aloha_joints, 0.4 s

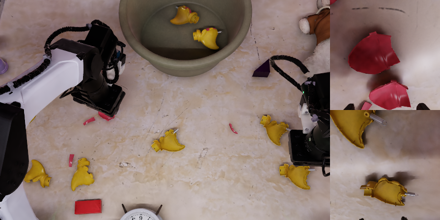R joints 10 77 49 -63 0 12, 201 -269 89, -1 0 -100, -3 -100 0, 35. L joints -19 111 78 -54 -1 5, 344 190 47, 3 0 -100, -40 -91 -1, 59. Camera -7 -1 850, 39 4 -92, 2 -100 -4
[-0.332, 1.938, 1.357, -0.942, -0.022, 0.082, 0.63, 0.174, 1.335, 0.864, -1.103, 0.002, 0.205, 0.37]

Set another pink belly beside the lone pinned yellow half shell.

[-0.333, 1.987, 1.326, -0.906, -0.015, 0.091, 0.63, 0.174, 1.335, 0.864, -1.103, 0.002, 0.205, 0.39]
